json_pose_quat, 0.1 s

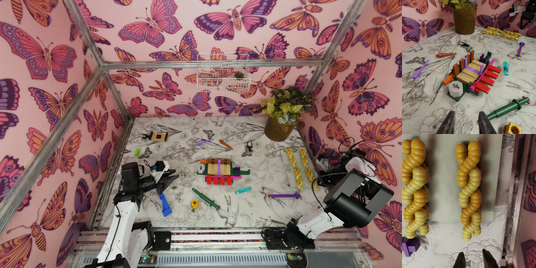R 220 -508 76, 11 0 -99, 0 -100 0, 16. L 225 186 184, 48 -84 -27, -87 -50 0, 28. Camera -120 61 885, 63 1 -78, -1 -100 -2
{"right": {"position": [0.220, -0.508, 0.076], "rotation": [0.000, 0.998, 0.000, 0.057], "gripper": 0.016}, "left": {"position": [0.225, 0.186, 0.184], "rotation": [0.304, 0.690, -0.400, 0.521], "gripper": 0.028}}

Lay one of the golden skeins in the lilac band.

{"right": {"position": [0.220, -0.509, 0.076], "rotation": [0.000, 0.998, -0.001, 0.056], "gripper": 0.020}, "left": {"gripper": 0.027}}
